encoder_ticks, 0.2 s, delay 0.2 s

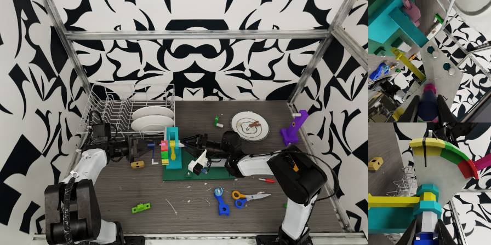R joints 35 109 50 60 -43 -88, 328 63 192, 21 98 0, 2 0 100, 26. L joints 10 83 50 -22 69 -79, 323 196 189, 34 -89 -29, 72 4 70, 21. Camera -125 73 887, 63 -2 -78, -1 -100 1
2449,3289,2612,2730,1563,1045,26,2165,2994,2622,1803,2835,1150,21

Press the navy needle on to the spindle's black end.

2449,3289,2612,2730,1563,1045,11,2164,2994,2627,1802,2844,1154,8
